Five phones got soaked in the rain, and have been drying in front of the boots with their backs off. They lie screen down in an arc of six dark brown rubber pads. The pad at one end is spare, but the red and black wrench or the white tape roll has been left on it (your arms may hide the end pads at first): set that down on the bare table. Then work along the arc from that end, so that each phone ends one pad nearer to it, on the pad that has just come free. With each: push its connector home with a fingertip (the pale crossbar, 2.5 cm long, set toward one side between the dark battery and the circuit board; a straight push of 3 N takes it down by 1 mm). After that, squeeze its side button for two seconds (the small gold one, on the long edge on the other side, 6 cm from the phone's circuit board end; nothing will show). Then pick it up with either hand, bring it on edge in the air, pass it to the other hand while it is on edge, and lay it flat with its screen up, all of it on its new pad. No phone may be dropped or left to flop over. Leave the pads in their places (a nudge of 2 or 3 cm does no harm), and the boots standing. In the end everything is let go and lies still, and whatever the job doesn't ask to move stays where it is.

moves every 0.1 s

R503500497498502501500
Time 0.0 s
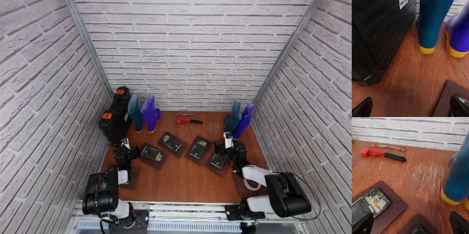C550 R579706372478541589597499524094 L425714365484541590598499518094

R505500494496503501500
R512500485491508503500
R518499478487512504500
R523500472483516505500
R526505468479518506500
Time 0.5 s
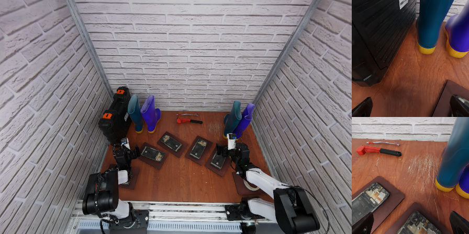C550 R583704365485549586599504515094 L425714365484541590598499518094

R529508467476520507500
R530509465475520507500
R530510463475520507500
R529510461475520507500
R527509460475520508500
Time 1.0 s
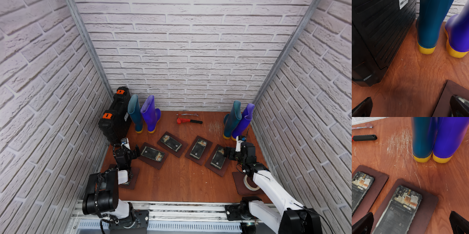C550 R593705354498569572599513490094 L425714365484541590598499518094

R526507460476520508500
R526505460477520508500
R525504459477520508500
R524503458477520508500
R522502458478519509500
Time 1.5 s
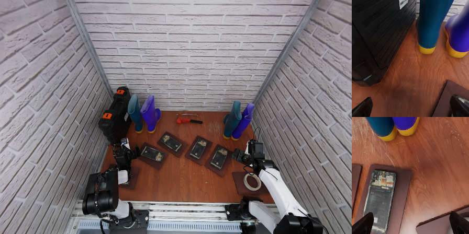C550 R605705342508585552591515461094 L425714365484541590598499518094

R521503458477519509500
R520504457477518510500
R518504458477517510500
R516502458478517511500
R514501459479516511500
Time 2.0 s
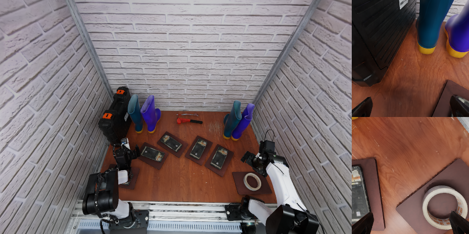C550 R615705331510595529578511438094 L425714365484541590598499518094

R512500462481515510500
R507499468484511509500
R504498473487509508500
R502497477489507507500
R502497480490506506500
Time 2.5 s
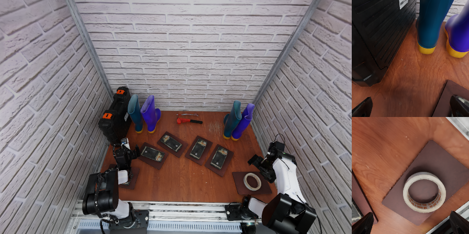C550 R621706322506599512564505424094 L425714365484541590598499518094

R501497483491505506500
R500497484492504505500
R499497487493503505500
R499496487493502504500
R500496487493503504500
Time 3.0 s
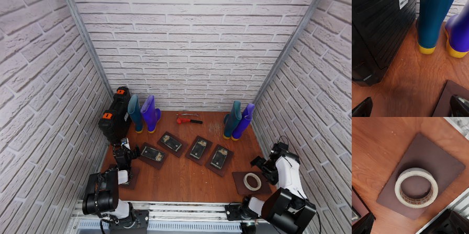C550 R623706318502600504558502419094 L425714365484541590598499518094

R500496487494503504500
R498496488495502504500
R496497491496500504500
R495496493496499503500
R495496494496499503500
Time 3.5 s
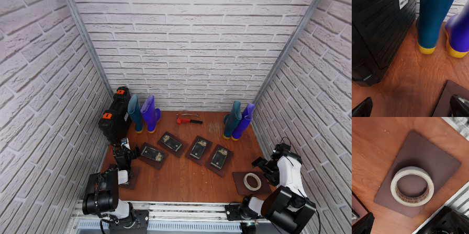C550 R624706317501600502556501417094 L425714365484541590598499518094

R496496494497499503500
R495496494497499503500
R496497494497499502500
R497498496
R498500497
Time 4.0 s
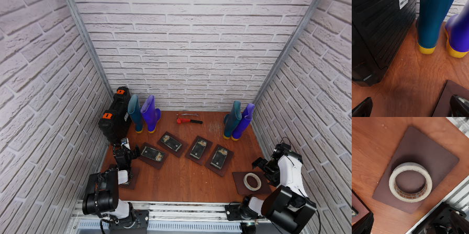C550 R623705315499600499557499418094 L425714365484541590598499518094

hold
hold
hold
hold
R498504503501500500460
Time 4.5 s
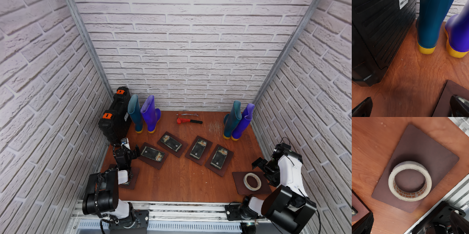C550 R623705315499600498557499418085 L425714365484541590598499518094

R495508506501500500460
R488518512501501500474
R483526516500501500495
R484528515
R490526514501504499500
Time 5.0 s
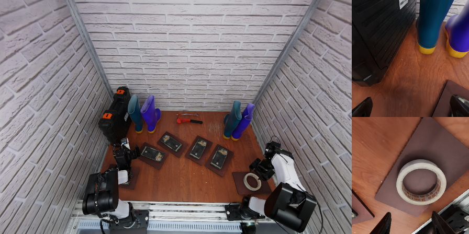C550 R618711319498600497560499420050 L425714365484541590598499518094

R494523512503505499500
R495521509502504499500
R496519507502503499500
R497516506502503499500
R497515505
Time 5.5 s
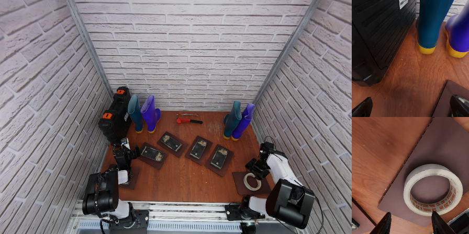C550 R616717322499600499558500418050 L425714365484541590598499518094

R496514504
R496514504
R496514503
R497512502
R497509500
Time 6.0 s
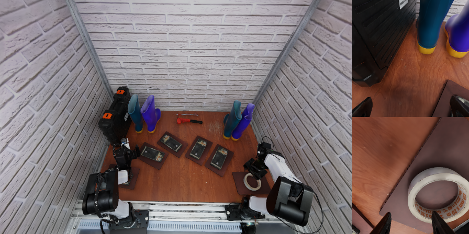C550 R615720323499600500557500418050 L425714365484541590598499518094

R497507500
R497506499
R497506498
R498506497
R498504498
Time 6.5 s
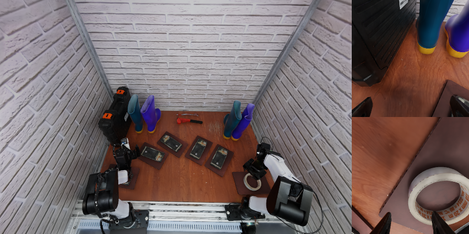C550 R615721323499600500557500418050 L425714365484541590598499518094

R499502500
hold
hold
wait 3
R500503499
R500507499
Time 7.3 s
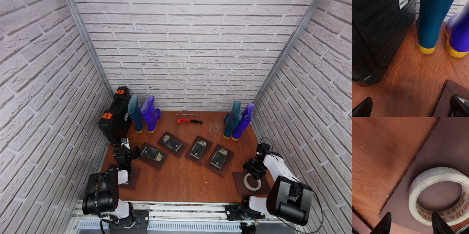C550 R615722323499600500556500417050 L425714365484541590598499518094

R500513500
R501517501
R501517503
R502515504
R502511505
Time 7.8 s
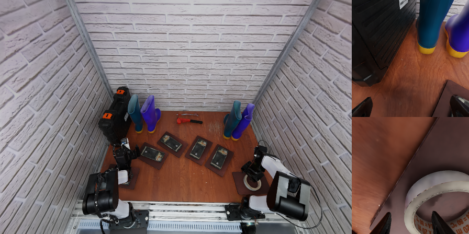C550 R614728322498600498556499417050 L425714365484541590598499518094

R502509505
R502505505
R502502504
R501500503501499500460
R501499502501499500460
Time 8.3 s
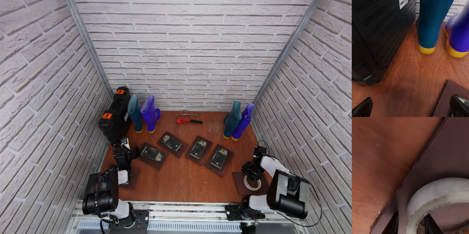C550 R615730323499600499556500417022 L425714365484541590598499518094

R501499501500500500468
R501499501500500500487
R501499501500500500489
R501499501500500500489
R501499501500500500489
R501491501
R501483501
R493464501
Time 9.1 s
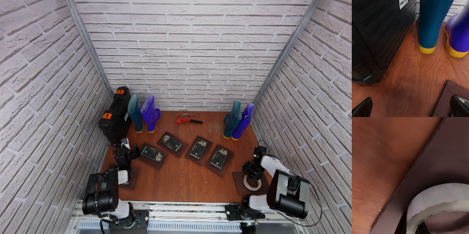C550 R614730323498600498556499417012 L425714365484541590598499518094

R486448501
R473451498
R463464492
R457478485496503501490
R469486486495505500490
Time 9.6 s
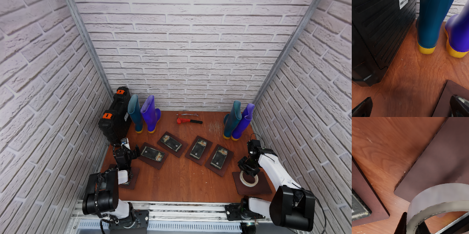C550 R602715324498600500561501421012 L425714365484541590598499518094

R471488491498506499490
R468490495500506499490
R461490496501505499490
R473491498501506499490
R474492499502507499490
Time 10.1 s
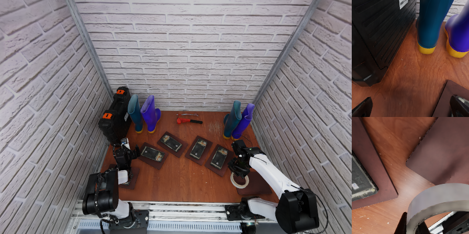C550 R588713321498600498561499421012 L425714365484541590598499518094

R470494499502507499490
R460495498501505499490
R470495500501506499490
R471497502502507499490
R468498503502507499490
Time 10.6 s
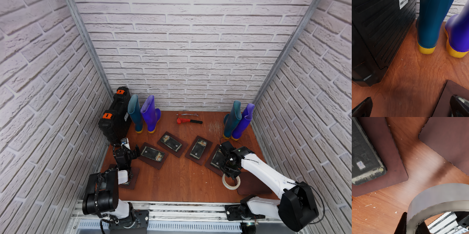C550 R575713319499600497560498420012 L425714365484541590598499518094

R459499503502505499490
R468498505503505499490
R469502505504506500490
R468507504504506500490
R463510503503505500490
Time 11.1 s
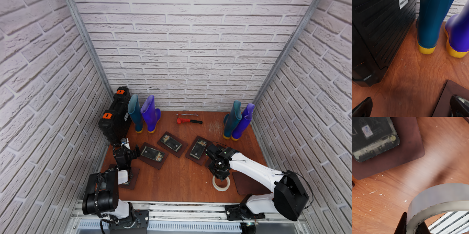C550 R561716317500600496560497420012 L425714365484541590598499518094

R469508505503505500490
R480511508504505501490
R489513508504505501490
R494516506503503500490
R497518502502502499490
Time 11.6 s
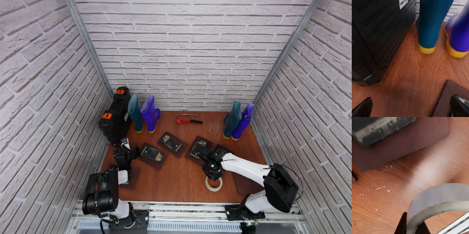C550 R553720319498600498557499418011 L425714365484541590598499518094

R499517500
R499514500
R500512501
R500511501
R501511500
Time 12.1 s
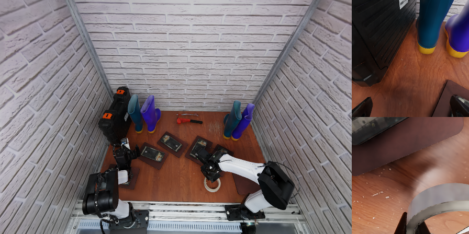C550 R552726319498600498557500418011 L425714365484541590598499518094

R501511499
R502509499
R503506499
R504504499
R504503498
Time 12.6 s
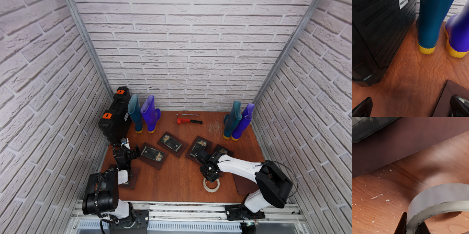C550 R551728319498600499557500418011 L425714365484541590598499518094

R505503498
R505502498
R504502498
R503501499
R502500500
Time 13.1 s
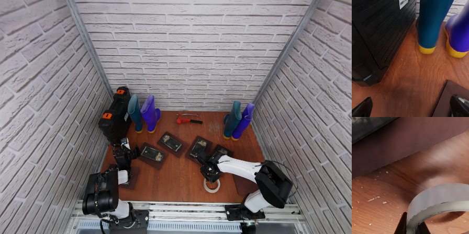C550 R552728319499600499557500418011 L425714365484541590598499518094

hold
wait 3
R500502499
R500505499
R501508499
R500510500
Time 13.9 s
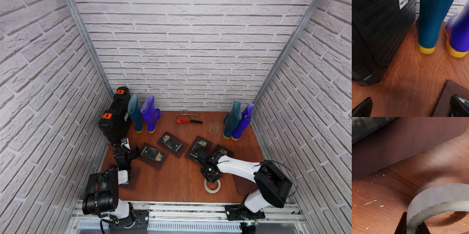C550 R553730318501600499556499417011 L425714365484541590598499518094

R498509501
R497508503
R497505503
R498503502
R498501502501500501520
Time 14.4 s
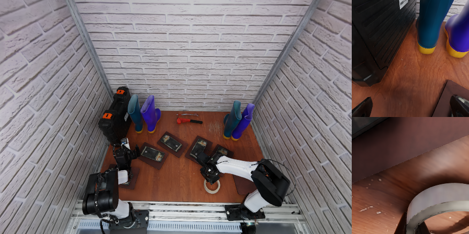C550 R553732318501600499556498417011 L425714365484541590598499518094

R498501502501500501520
R498501502501500501517
R498501502
hold
hold
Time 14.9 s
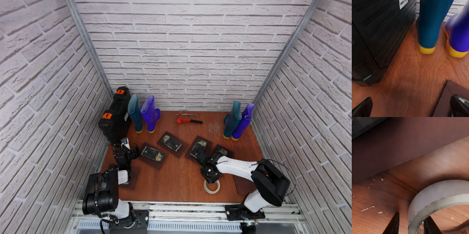C550 R553732319500600499556500417030 L425714365484541590598499518094

R500493500
R500485500
R506468505500500501500
R510450512502499503500
R516450523504498506500
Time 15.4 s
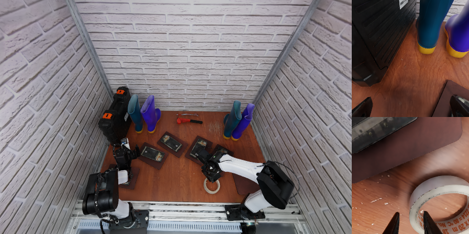C550 R554725321498600501555502417030 L425714365484541590598499518094

R525460527505497506500
R531473525503495505500
R520483514501494504500
R516484518503492506500
R516484524506492508500
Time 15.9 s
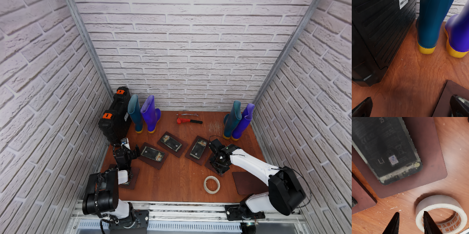C550 R564718329496600504555506416030 L425714365484541590598499518094

R521483533508492510500
R514483528508493509500
R511484530510492509469
R512485534512491509469
R519485540514492509488
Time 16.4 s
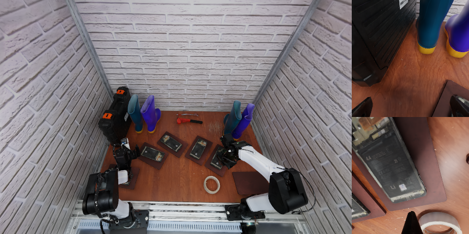C550 R576717338488599509555514418000 L425714365484541590598499518094

R514486535512493507500
R509487533512492507500
R507488531511492506500
R509489530511493506500
R510489529510494505500
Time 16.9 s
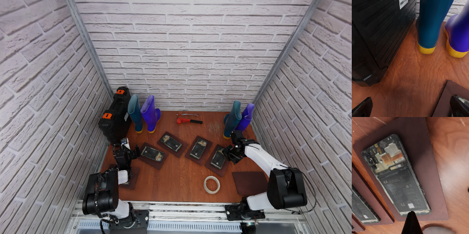C550 R584716346484597516557522421000 L425714365484541590598499518094

R506489527510494504500
R504488525509495504500
R501488520508496504500
R500489519508496504500
R500489518507496503500
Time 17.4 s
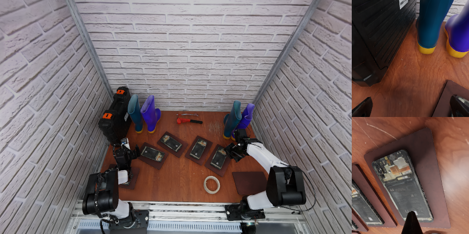C550 R586716350482596519558526423000 L425714365484541590598499518094

R502489519507496503500
R503489520508497503500
R503489520508497503500
R501489518507497503500
R498489515506497503500
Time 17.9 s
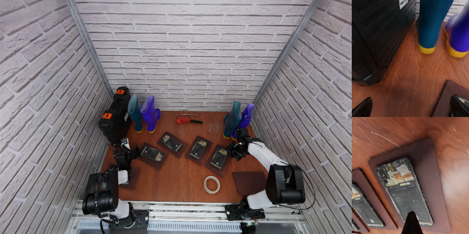C550 R588716352481596521559528424000 L425714365484541590598499518094

R497489514506497503500
R497489513506498503500
R497489514506498503500
R497489513506498503500
R498490512505498502500
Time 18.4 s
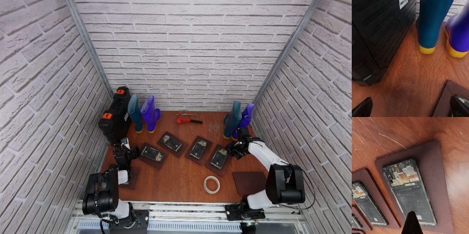C550 R588715354479595523559531426000 L425714365484541590598499518094

R499494507504499501500
R499497503
hold
hold
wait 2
R499506502
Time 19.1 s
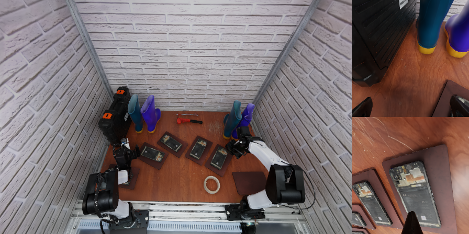C550 R588714356478594526560534427000 L425714365484541590598499518094

R497512506
R496523508
R496532507
R496534504
R496528502
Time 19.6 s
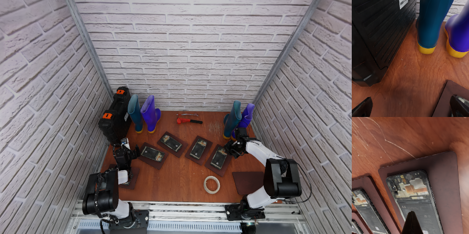C550 R587720359478594526560534428000 L425714365484541590598499518094

R497523502
R498520501
R498520499
R498519497
R498517497
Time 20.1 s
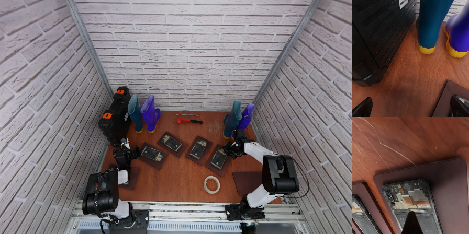C550 R587725360478594528560535428000 L425714365484541590598499518094

R498516496
R498517495
R498517494
R498515494
R498512494
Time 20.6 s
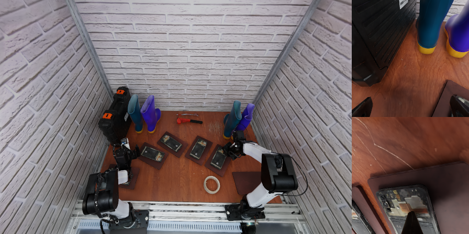C550 R587728361478593528560536428000 L425714365484541590598499518094

R497510494
R498510494
R498510493497500499500
R498510493497500499500
R498508493497501499500
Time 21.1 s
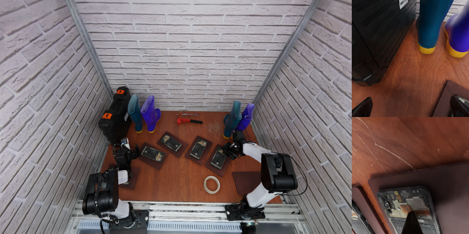C550 R587729361478593529560536429000 L425714365484541590598499518094

R498508493497500499500
R499507493497500499500
R500507493496500500500
R500506493496500500500
R500506493496500500500
R500506493497500500500
R500506494
R500506494
R500506493497500500500
R500506493497500500500
R500506493497500500500
R500496493496500500500
R500486493497500500500
R498481493496496494540
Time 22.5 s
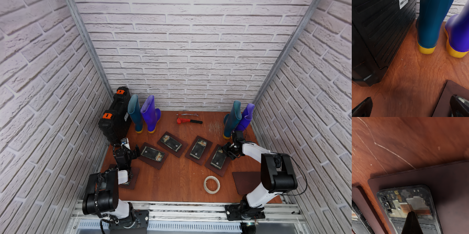C550 R586729361478593528560536428007 L425714365484541590598499518094

R496478493496493488540
R496480494497489482540
R499484495498487478540
R502484502501486477540
R504485504501486476528
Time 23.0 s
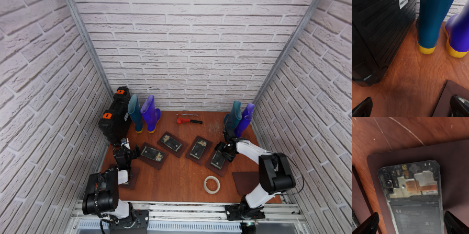C550 R581726357494598520576518437085 L425714365484541590598499518094

R505489505502487477512
R505492507502488479505
R506492509503491482500
R507490511504494488500
R507487513505497493500
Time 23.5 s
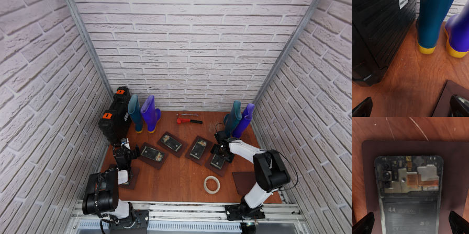C550 R581728355511598517586499448092 L425714365484541590598499518094

R506485514505499496500
R504485513505500498500
R503485513505500498500
R503486513505500499500
R502487512504500499500
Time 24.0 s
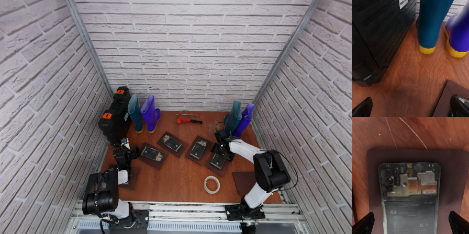C550 R581726357513597520586499449092 L425714365484541590598499518094

R502491507503500499500
R501494503
R501497500
R501497500
R500498500
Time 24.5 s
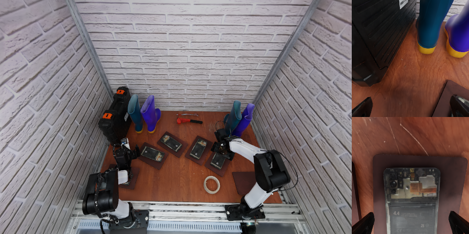C550 R582725358514597521586498449092 L425714365484541590598499518094

R500498500
hold
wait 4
R500504499499500501500
R501507499
R501510499
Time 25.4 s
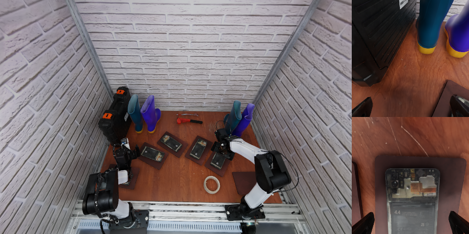C550 R582724358514597522586499449092 L425714365484541590598499518094

R501514497
R500516498
R499517498
R499518499
R499518498497500501500
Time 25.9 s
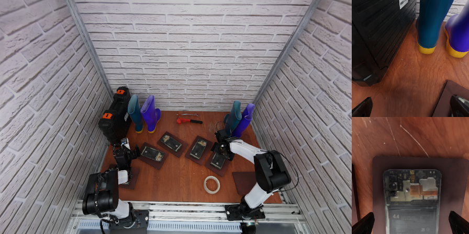C550 R582727358514596523586500449092 L425714365484541590598499518094

R500516497496500501500
R500513497497500501500
R499511497497500501500
R499511496497500501500
R499511496497500501500
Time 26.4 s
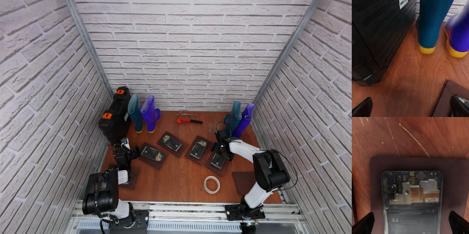C550 R582728359514596523586500449092 L425714365484541590598499518094

R499510496497500501500
R499507497
R499503499
hold
hold
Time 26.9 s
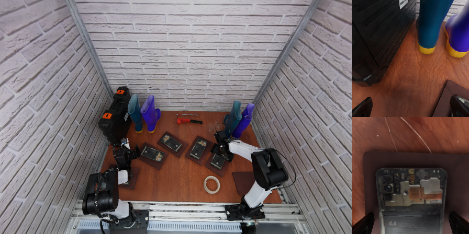C550 R582730358513597520586499449092 L425714365484541590598499518094

hold
hold
R501500500500500500467
R501500500500500500467
R501500500500500500482
R501500500500500500488
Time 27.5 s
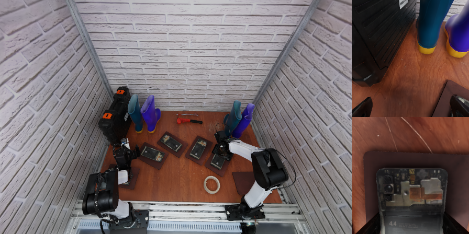C550 R582730358513597520586500449073 L425714365484541590598499518094

R501500500500500500488
R501500500500500500488
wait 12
L508500499499501500500
L515500497499502500500
L528501495497504499500
L538500492496505499500
L540500490496505499500
L539502489495504499500
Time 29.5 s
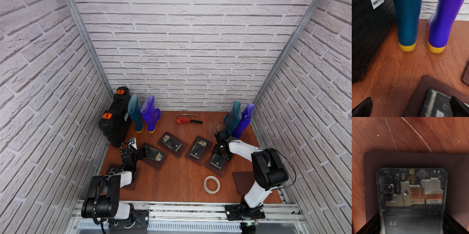C550 R582730358512597520586500449073 L439713364493543590600499509094

L537505488494503499500
L539506487493503499500
L526503490495501499500
L525501492495500499500
L528499493496500500500
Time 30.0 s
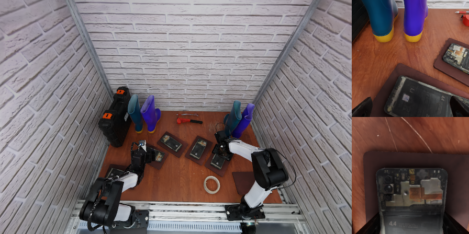C550 R582730358512597520586500449073 L454716360500550586600498501094

L536497494496502500500
L528494497
L525494498498500499500
L529495496497501500500
L538495495496503500500
